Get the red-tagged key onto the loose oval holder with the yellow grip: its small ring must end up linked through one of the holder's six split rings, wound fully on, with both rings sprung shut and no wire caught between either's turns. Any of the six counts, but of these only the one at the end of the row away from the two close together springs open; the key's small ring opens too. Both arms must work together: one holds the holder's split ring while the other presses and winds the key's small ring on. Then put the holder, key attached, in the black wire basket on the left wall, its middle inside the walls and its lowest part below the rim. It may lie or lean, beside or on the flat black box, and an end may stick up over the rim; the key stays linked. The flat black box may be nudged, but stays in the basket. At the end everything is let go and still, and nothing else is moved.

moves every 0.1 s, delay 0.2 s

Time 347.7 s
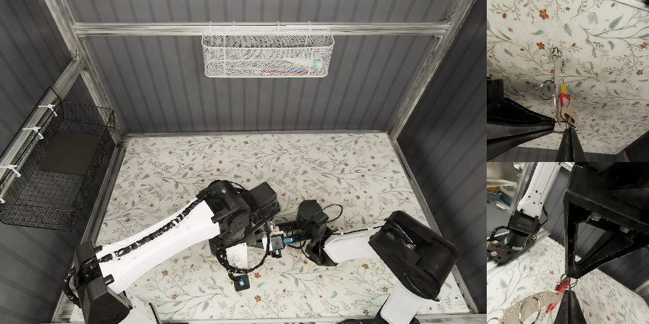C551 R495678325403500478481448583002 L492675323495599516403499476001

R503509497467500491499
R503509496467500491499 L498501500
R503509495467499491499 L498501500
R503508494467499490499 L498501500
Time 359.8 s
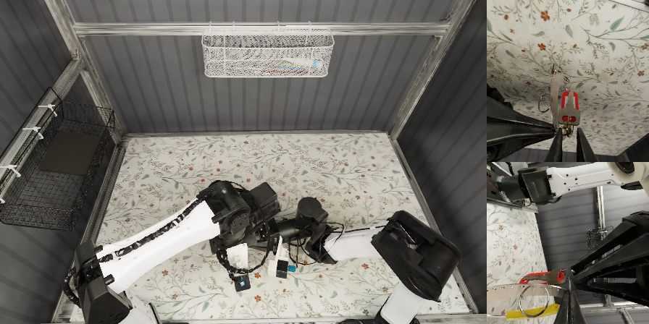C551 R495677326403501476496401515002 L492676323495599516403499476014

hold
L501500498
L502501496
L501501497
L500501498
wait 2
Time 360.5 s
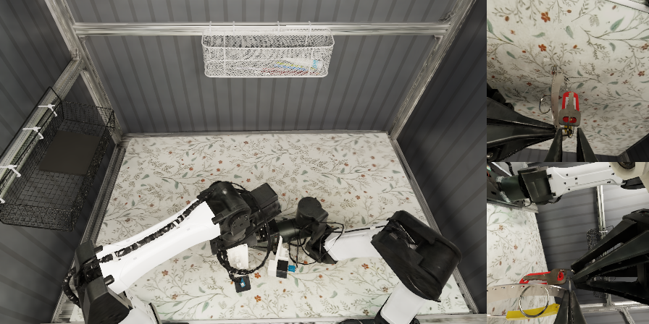C551 R495677326403501476496401515002 L492676323496599516403499477014

L500502499
hold
hold
hold
hold
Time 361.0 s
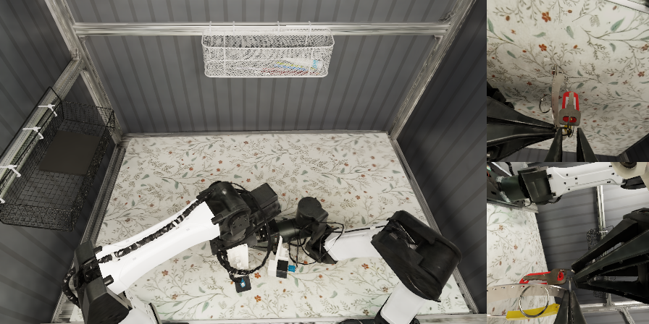C551 R495677326403501476496401515002 L492676322496599516403500476014

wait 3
L499502500
L499502500
hold
hold
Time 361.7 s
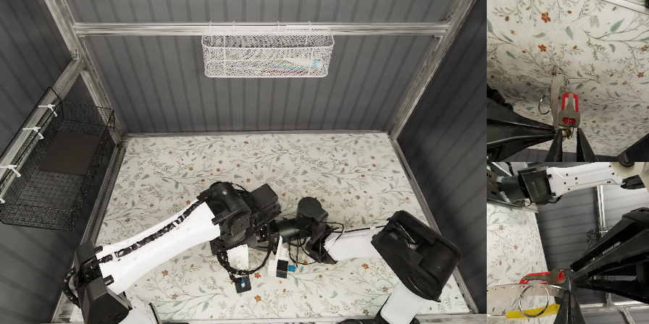C551 R495677326403501476496401515002 L492676322495599516403499476014

hold
hold
L500500500501500500485
L500500500501500500485
hold
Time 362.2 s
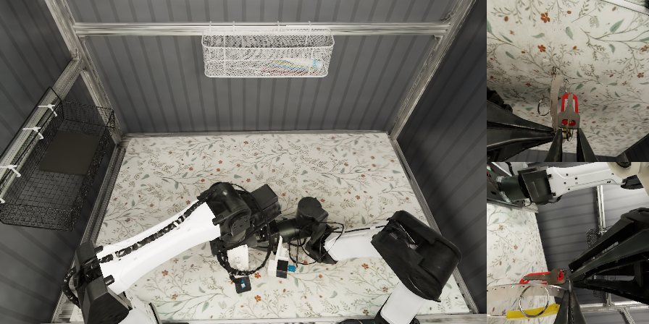C551 R495677326403501476496401515002 L492676322495599515403499476009

hold
hold
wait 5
R501502500492500498499
R502503499484500495499
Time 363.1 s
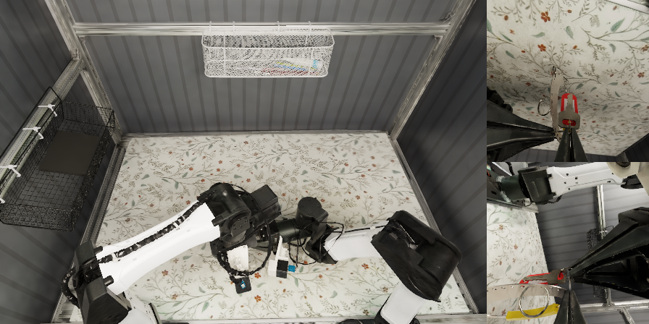C551 R496677326403501476496401515002 L492676322495599516403499476003

R502504499476500493499
R502505498472500492499
R502506498469500492499
R502506498467500491499
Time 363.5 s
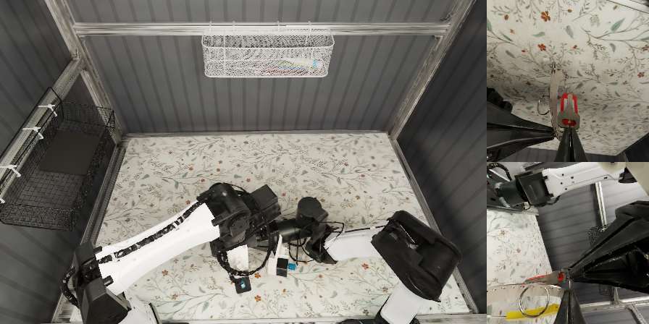C551 R496677326403501476493404526002 L492676322495599517403500476003

R502507497467500491499
R502507497466500491499
R502507496466500491499
R502507496466500491499
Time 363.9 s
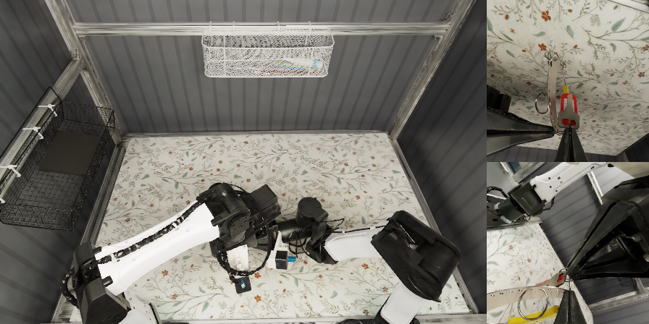C551 R496678326403501477488412547002 L492676322496599517403500476002

R502506496474500493499
R501506497482500495499
R501506497488500497499
R501505497492500498499
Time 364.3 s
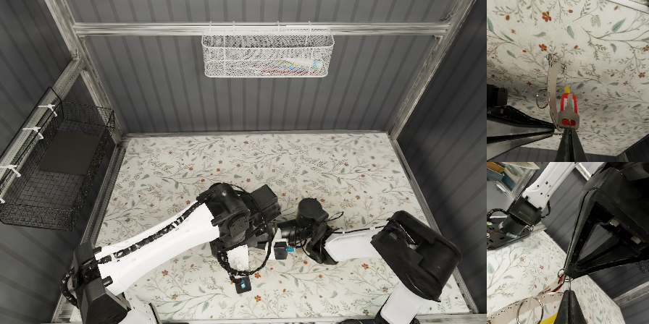C551 R496678326403501477483430569002 L492676322496599516403500476002

R501505497494500498499
R501505497495499499499
R501505497497499499499
R501505497
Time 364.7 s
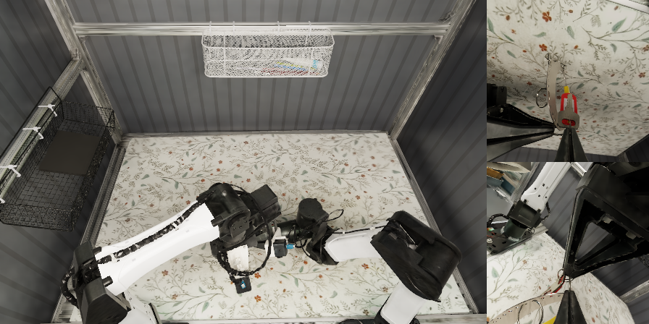C551 R496678326403501477482434573002 L493676322496599517403500476002

R500505498
R500505499
R500505499
R500504499
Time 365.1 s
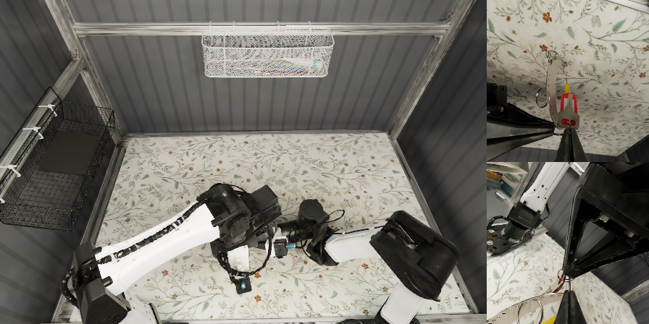C551 R496678326403500477482436575002 L493676322496599517403500476002

R500504499
R500503499
R500503499
R500503499
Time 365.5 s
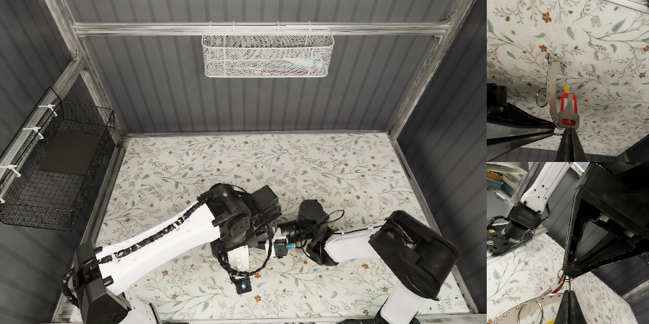C551 R496679326403500477482436575002 L493676322496599516403500476002

R500503499
R500503499
R500503500
R500502500
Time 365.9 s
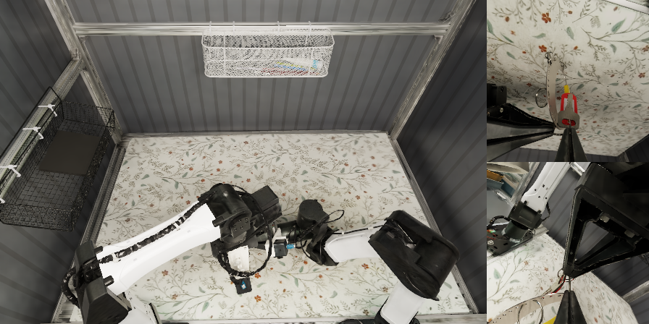C551 R496679325403500477482436575002 L493677322496599516403499476002

R500502500
R500502500
hold
hold
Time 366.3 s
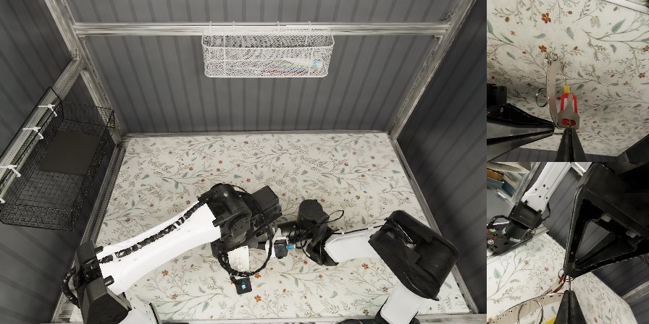C551 R496679325403500476482435574002 L493677322495599516403499476002

hold
R500502499491500497499
R500503498483500495499
R500503497475500493499
R500503498471501492499
R500503497468501491499
R501503497467502491499
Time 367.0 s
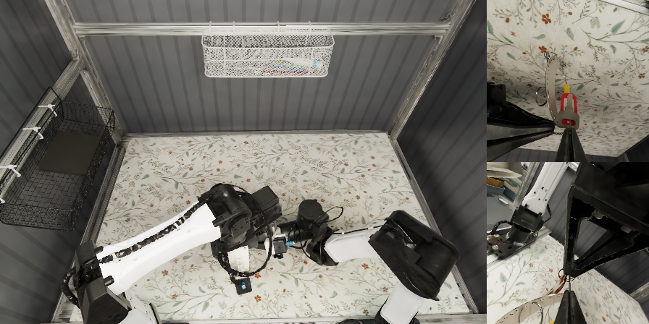C551 R496679325403501476479444580002 L493677322496599516403499476002

R501502497466502491499 L500499502
R501502497466502491499 L500499502
R501501497467502491499 L500499502
R501501497467502491499 L500499502
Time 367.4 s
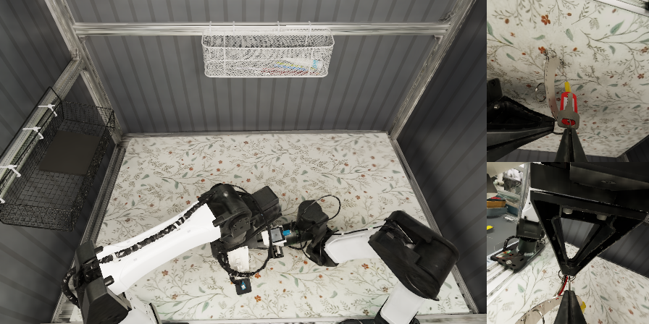C551 R496680324403501476476469592002 L493677322495599515403499476002

R502501496467502491499 L500499502
R502501496466502491499 L501499502
R502501495466501491499 L501499502
R502500495466501491499 L501499502
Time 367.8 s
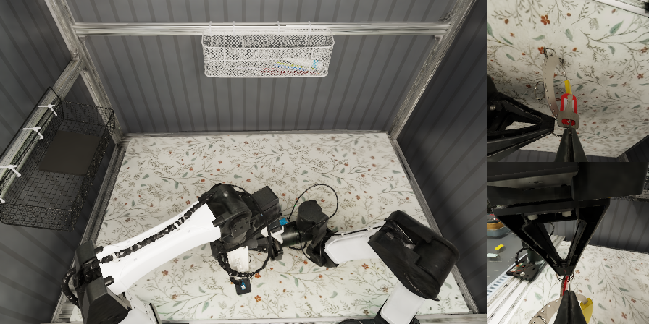C551 R496680324403501476476496597002 L493677321495599515403499476002

R502500494466501491499 L501499502
R502500494466501491499 L501499502
R502499494466501491499 L500499502
R502499494466501491499 L501499502
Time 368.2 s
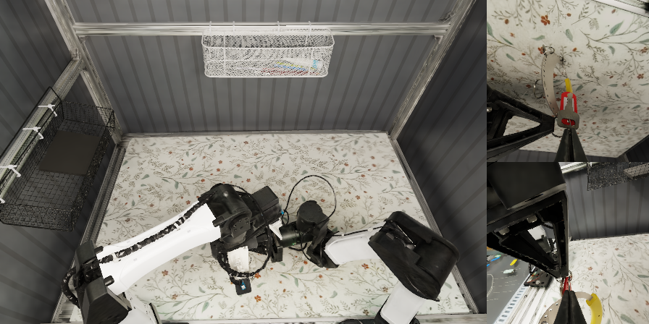C551 R496680324403501477477521595002 L493677321495599515403499476002

R502498494466501491499 L501499502
R502497494467500491499 L501499502
R502497494467500492499 L501499502
R502496494467500492499
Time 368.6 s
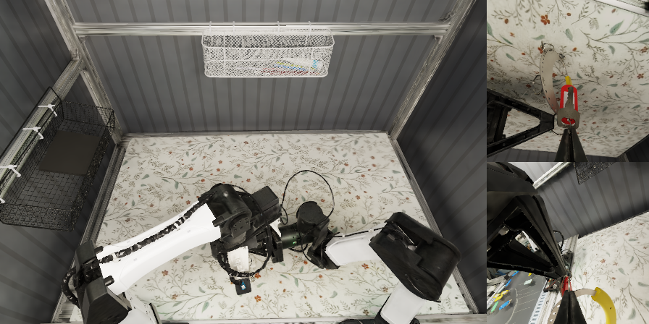C551 R496680323403501477481551584002 L493677322495599515403499476002

R502496494466500492499
R502496494467500492499
R501495494467501492499
R502495494466501492499
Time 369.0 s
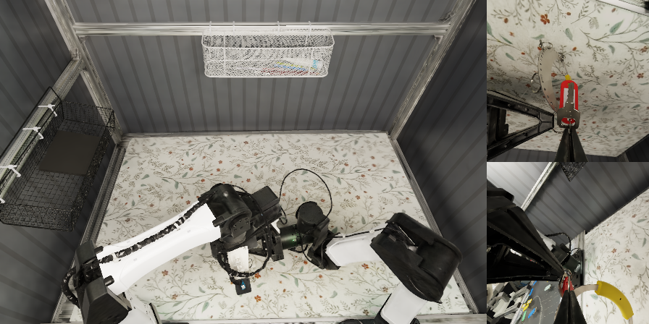C551 R496680323403501477485573567002 L492677322495599516403499476002

R502494495466501492499
R501494495466501492499
R501494495466500492499
R501494495466501492499
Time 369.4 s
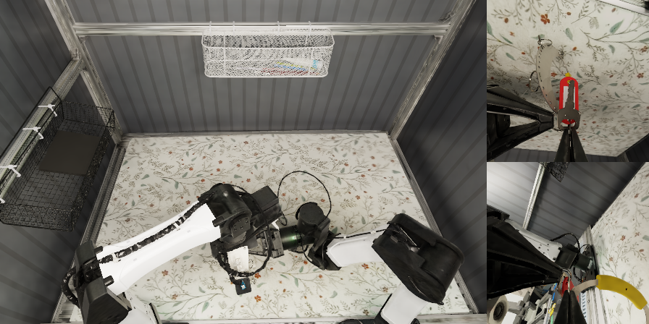C551 R497680322403501477491589545002 L492676322495599516403499476003

R501495496473501493499
R501495496481501495499
R501495497488501497499
R501496497492501499499
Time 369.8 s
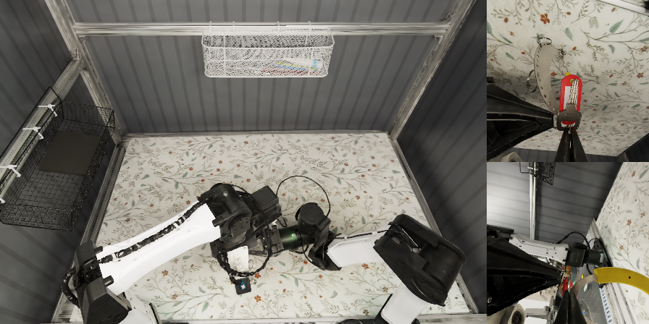C551 R497679322403502477496598522002 L492676322495599516403499476003

R501496497494501499499
R501496497495501499499
R501496497496501500499
R500496497
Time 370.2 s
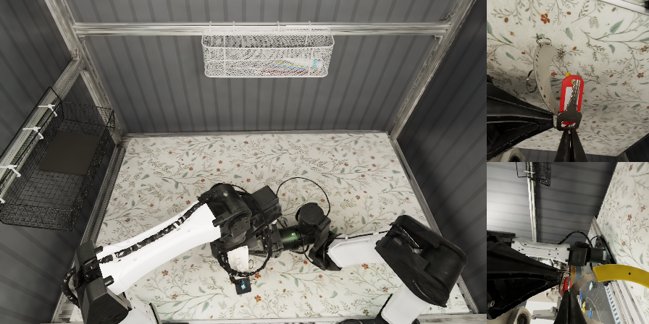C551 R497679322403502477498599516002 L492676322495599516403499476003

R500497498
R500497498
R500497498
R500497498502499501499
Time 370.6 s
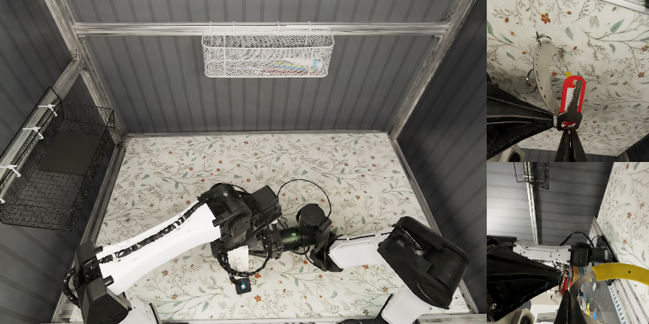C551 R497679322402502479500599511002 L493676322495599516403499477003

R500497498502499501499
R500497498503498501499
R500497498503499501499
R500497498503499501499
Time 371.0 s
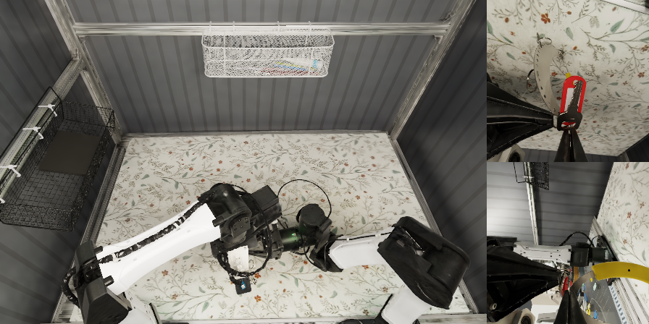C551 R497679322402502479500599510002 L493676322495599516403499477003

R500497498502499501499
R500497498502498502499
R500497498502498502499
R500497498502498502499
R500497498502498502499
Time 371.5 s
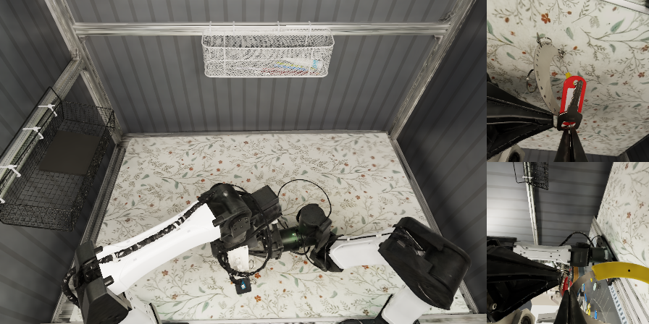C551 R497679322402502479500599511002 L493676322495599516403499477003

R500497498502498502499
R500497498502499502499
R500497498502499502499
R500497499502499502499
R500496499498499501499
R500495498494499499499
R500494498491499499499
R500494499489499498499
R500493499488499498499
R500493499488499498499
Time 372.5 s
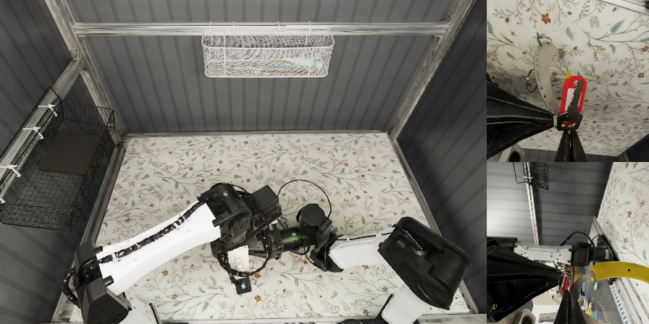C551 R497679322402502478500600508002 L493676322495599516403499476003

R500493499490499498499
R499493500492500499499
R499493500494500499499
R499493500495500499499
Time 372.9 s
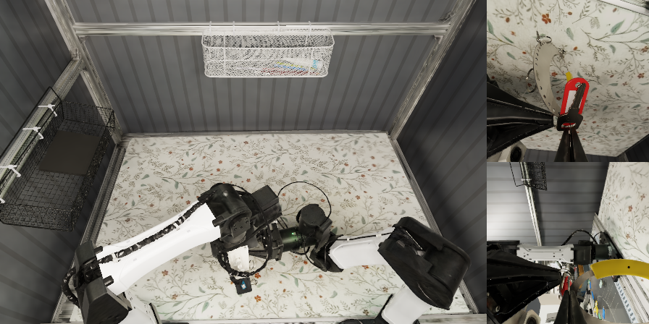C551 R497679321402502478502600502002 L493676322495599516403499476003

R499493500496500500499
R499493500
R499494500
R499496501
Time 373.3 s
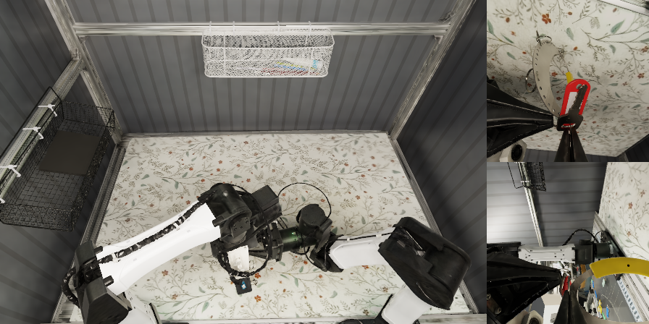C551 R497678321403502478502600497002 L493676322496599516403500476003

R499498505503502501499 L497501496
R499498505503502501499 L497501496497501501499
R499498504504502501499 L497501496
R500498504504502501499 L497501495497501501499
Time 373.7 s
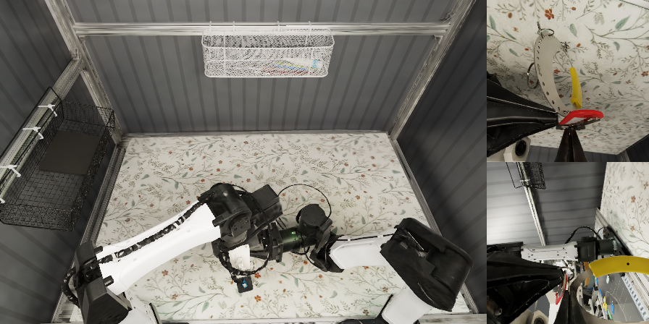C551 R497677320403501476503600494002 L493676323496598518403501476002

R500498504503502501499 L497501495
R500498504503502501499 L497501495
R500498504 L497501495
R500498503 L497501495
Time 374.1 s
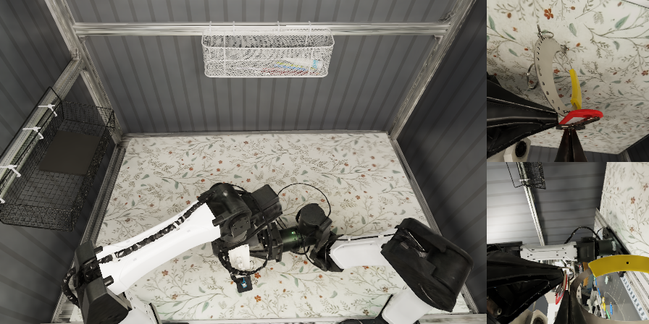C551 R497677320403502476503600495002 L493676323496598518403501477002

R500498503 L497501496
R500498503 L497501496
R499500504507501502499 L497501496
R497503505514501504499 L498501496
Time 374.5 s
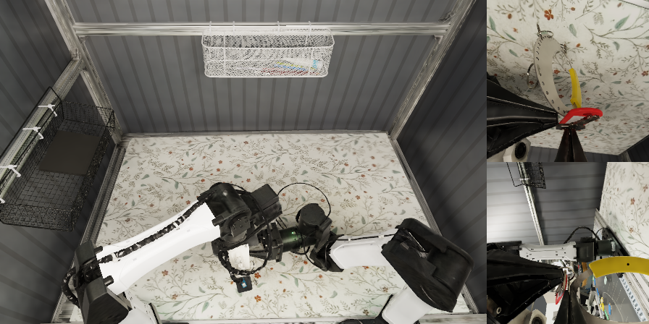C551 R497678320403502476503600497002 L493676323497598517403501477002

R497504505517501505499 L497501496
R497504505518501505499 L498501496
R497504505517501505499 L498501497
R497505505517501505499 L499501498
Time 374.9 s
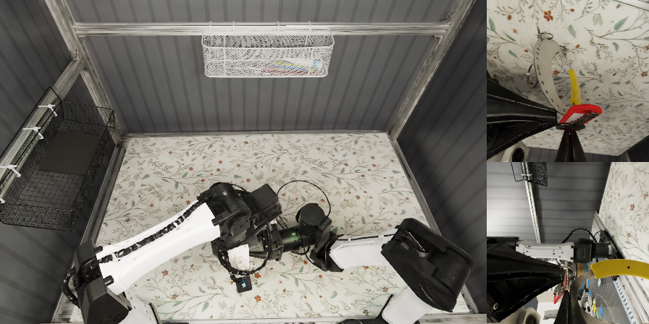C551 R497678320403502476501600507002 L493676323496599517403500477002

R496506505518501506499 L499501498
R496506506519501506499 L499500498
R496507506519501506499
R497507506519502505499
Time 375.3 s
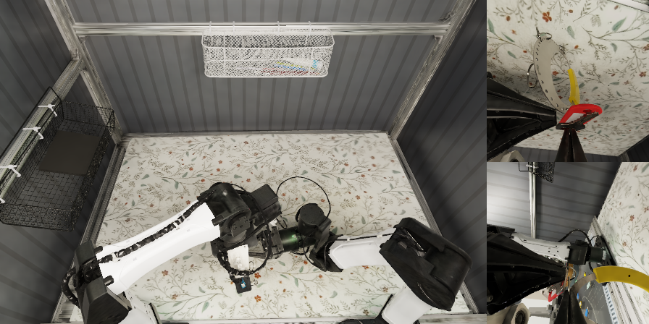C551 R497678320403502476496597523002 L493676322496599516403500477002

R498508506520502505499 L502500501
R498508506521502505499 L502500501
R498509506522502506499 L502500501
R498509506522502506499 L502500501
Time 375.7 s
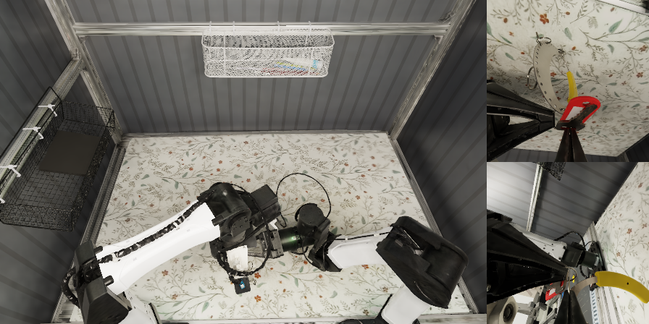C551 R496678320403501476491591541002 L492676322495599515403499477002

R498509505516501504514 L502500502
R498509505509501502512 L503500502
R499509505503501500509 L503500502
R499514504499501497500 L505499503
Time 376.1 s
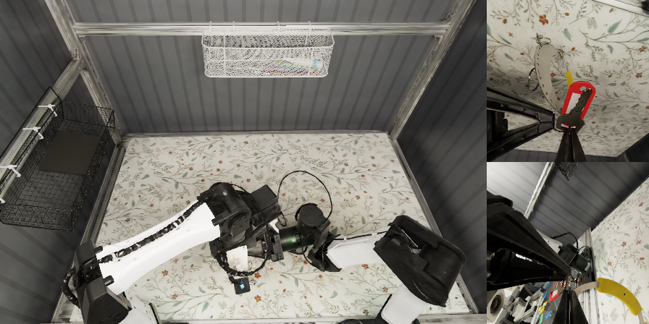C551 R496678321403501476486581558004 L492676322495599515403498477002

R500518504496502495500 L505499503
R499519504495502495500 L505499503
R502518505494502495500 L505499503
R506515504495502495500 L504499502
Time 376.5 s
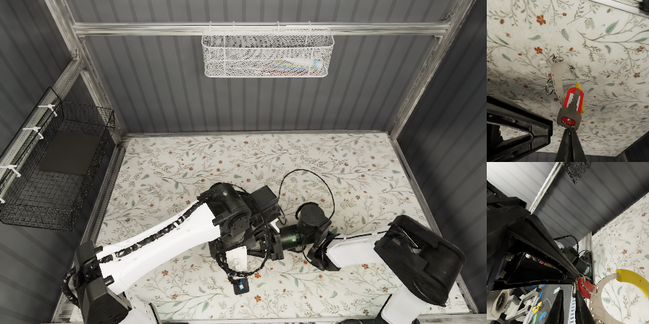C551 R496676321403498476483575564013 L491676321494599515403497477002

R518509505496501497508 L503499502
R529507508497501497508 L502499501
R537506507497500498508
R535501503
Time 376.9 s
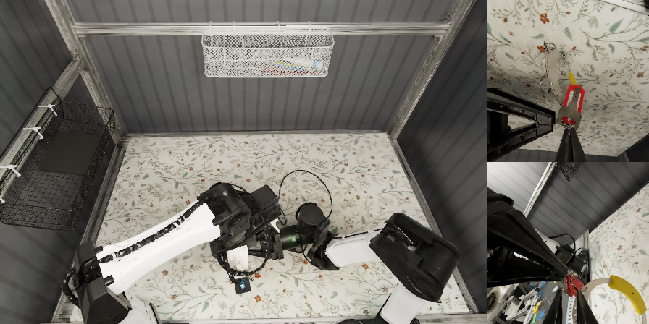C551 R497680323403500477486577562018 L492676322495599515403499477002

R530500498
R523500495499497499500
R520500495
R517501495
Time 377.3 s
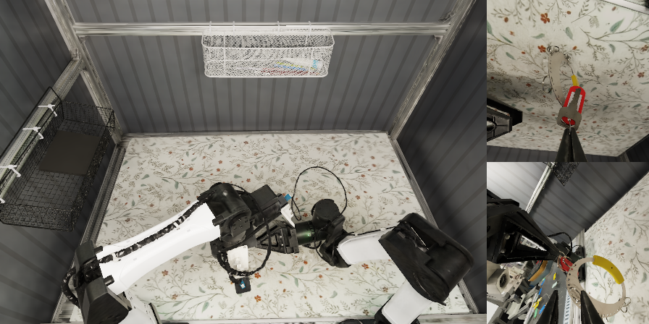C551 R507680327402501479487578561023 L492676322495599516403499477002

R516504496497498499500
R515505496496498498500
R514505496497499498500
R513503496497499498500
